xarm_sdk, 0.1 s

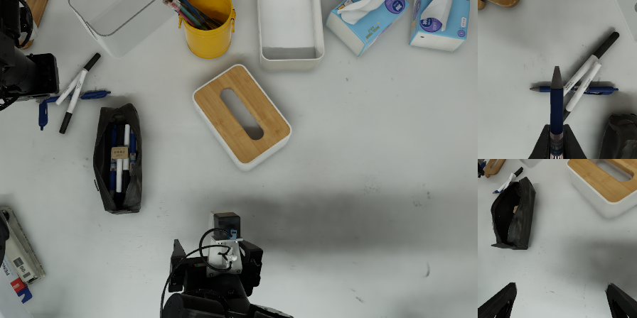R 189 42 125, 68 28 -68, 11 -95 -28, 88. L 465 340 93, 16 4 -99, 13 -99 -1, 10. Camera 153 6 868, 23 -2 -97, 0 -100 2
right.set_servo_cartesian([188.9, 41.8, 125.3, -157.5, -42.7, -9.2])
right.set_gripper_position(840)
left.set_servo_cartesian([464.6, 339.8, 92.7, -179.1, -9.5, 7.5])
left.set_gripper_position(95)

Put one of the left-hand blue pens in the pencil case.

right.set_servo_cartesian([188.8, 41.9, 125.3, -157.5, -42.6, -9.2])
right.set_gripper_position(847)
left.set_servo_cartesian([461.9, 332.2, 114.2, -179.9, -11.2, 6.1])
left.set_gripper_position(39)
